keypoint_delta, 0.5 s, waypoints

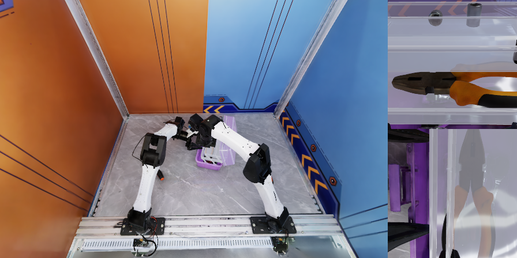R 66 732 514, 7 95 29, 98 0 -21, 3. L 44 786 575, 95 22 -22, -22 0 -97, 93. Camera 873, 0 76 65, 100 1 0

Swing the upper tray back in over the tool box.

R502500500504500499496500501 L504511498493519496497518504
